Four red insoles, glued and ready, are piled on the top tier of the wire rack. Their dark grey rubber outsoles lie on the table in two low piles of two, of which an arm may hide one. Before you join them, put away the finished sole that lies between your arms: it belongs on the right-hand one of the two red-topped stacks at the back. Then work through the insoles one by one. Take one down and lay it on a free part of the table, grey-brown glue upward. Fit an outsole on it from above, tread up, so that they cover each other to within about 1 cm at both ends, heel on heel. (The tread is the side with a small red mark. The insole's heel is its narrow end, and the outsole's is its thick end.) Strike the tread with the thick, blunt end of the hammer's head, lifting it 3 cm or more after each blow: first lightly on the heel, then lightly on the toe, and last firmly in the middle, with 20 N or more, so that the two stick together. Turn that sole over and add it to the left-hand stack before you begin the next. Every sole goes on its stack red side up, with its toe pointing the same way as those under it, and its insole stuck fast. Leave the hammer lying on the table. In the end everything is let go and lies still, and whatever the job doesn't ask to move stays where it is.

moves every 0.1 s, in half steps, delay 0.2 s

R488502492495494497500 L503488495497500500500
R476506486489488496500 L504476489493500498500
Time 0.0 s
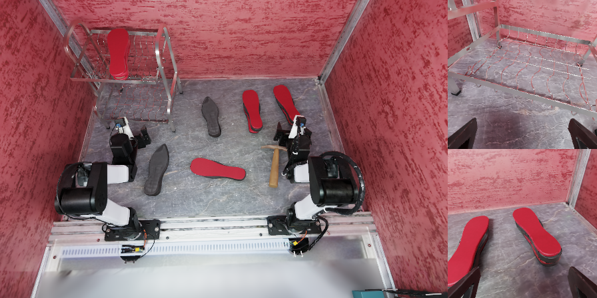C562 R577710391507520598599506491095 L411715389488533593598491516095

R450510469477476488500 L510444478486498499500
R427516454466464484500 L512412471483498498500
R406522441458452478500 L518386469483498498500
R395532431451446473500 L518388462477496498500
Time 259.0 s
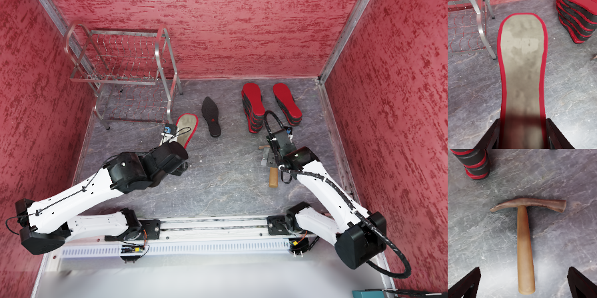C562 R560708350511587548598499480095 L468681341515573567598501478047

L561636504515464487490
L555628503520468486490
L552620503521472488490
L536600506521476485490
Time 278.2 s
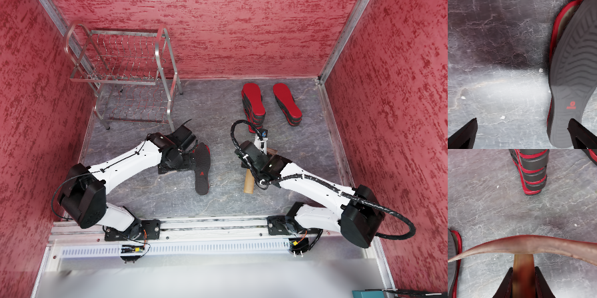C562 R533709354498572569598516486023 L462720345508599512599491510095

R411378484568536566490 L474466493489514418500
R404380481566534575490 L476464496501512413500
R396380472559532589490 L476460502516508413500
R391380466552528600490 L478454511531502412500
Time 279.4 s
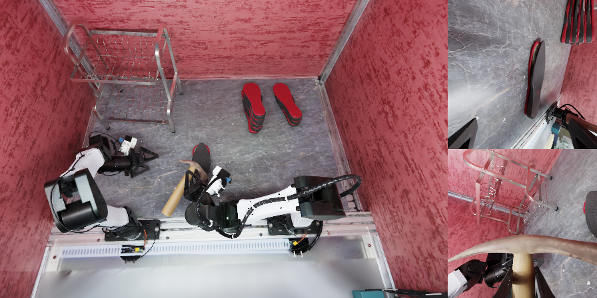C562 R476689328458515589537593502023 L437716350579554529553416513095

R507474505505522522490 L511464509518502485500
R515480508506522516490 L509468508516502484500
R519482510505520512490 L509468505514502486500
R519482510505520509490 L509468505514500486500
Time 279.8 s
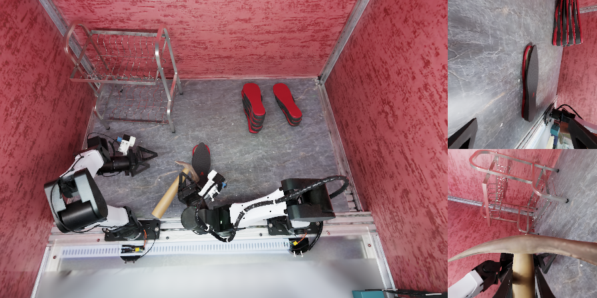C562 R472687326457510590525597501023 L437715351581550532550414508095

R519484510506518508490 L507472505511500488500
R519484510505518506490 L505478503508500491500
R518488509505516506490 L504486502505500493500
R516492507504514502490 L504492502
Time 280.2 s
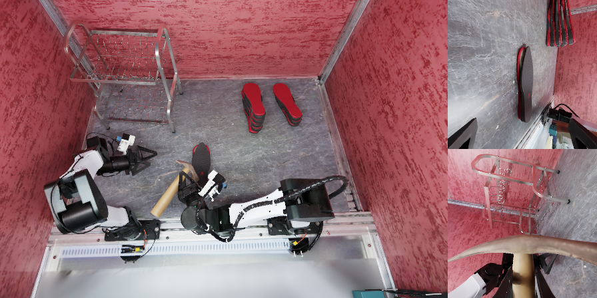C562 R472687326459509591522598501023 L438713352582545534547412504095

R512496505503510500490 L503496500
R507498502503506497490
hold
hold
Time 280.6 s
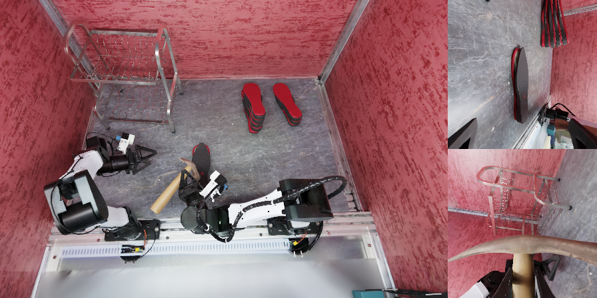C562 R474685327465506593519598501023 L438711352584542535544410502095

R499504498
hold
hold
hold
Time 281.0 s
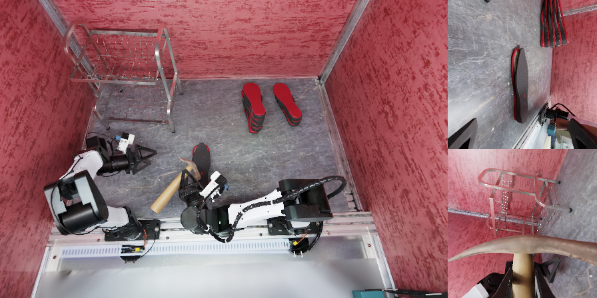C562 R474685327466506594520598502023 L438711352584542535544410501095

hold
hold
hold
hold
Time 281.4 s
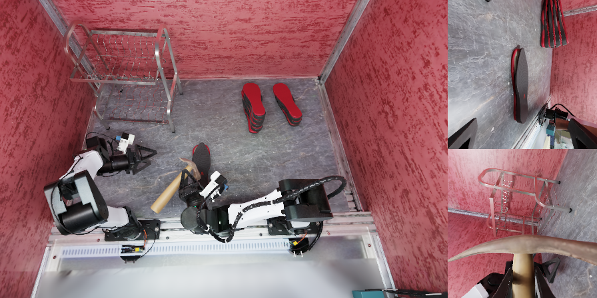C562 R474685327466506594520598502023 L438711352584542536544410502095

hold
R508524501
R517546504
R517576504
R513594503
R504594502
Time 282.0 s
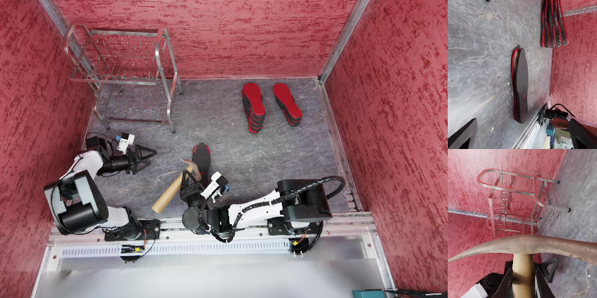C562 R475688327465506594520598502023 L438711352584542536544410502095

R504586502
R504578502498498510490
R507574502498500510490
R507548502498500510490
